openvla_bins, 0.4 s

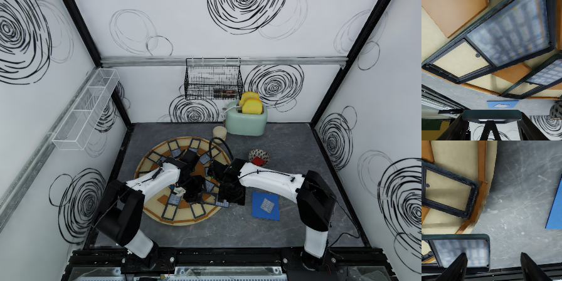R 84 258 823, 1 64 76, 99 12 -11, 63. L -34 241 838, 47 63 62, 17 -76 63, 53. Camera 885, 0 -64 -77

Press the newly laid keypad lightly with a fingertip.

128 122 121 128 128 128 169 128 128 128 128 128 128 114
